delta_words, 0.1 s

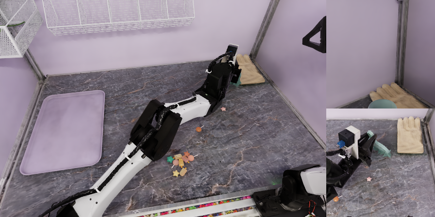R 339 214 391, -12 64 76, 99 0 16, 47. L 266 434 644, 43 -14 89, 90 0 -44, 19. Camera 628, 0 75 66, 100 0 0

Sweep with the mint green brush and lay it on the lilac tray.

R open 1 L right 2 up 3 away 1 cw 2 close 19
